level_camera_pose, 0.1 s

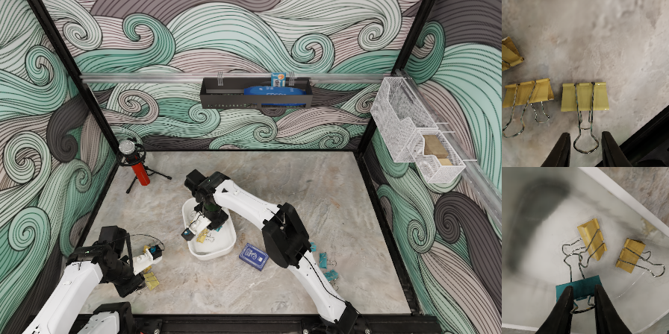R -147 810 443, -19 98 2, -74 -16 65, 18. L -351 837 262, 13 99 9, 66 -2 -75, 32. Camera 893, 0 75 66, 100 0 0
R463702361481598502426484565018 L412709315513599509566498425032

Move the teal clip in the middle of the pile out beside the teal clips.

R464689360475597507427477565000 L413699316513599510565499424038
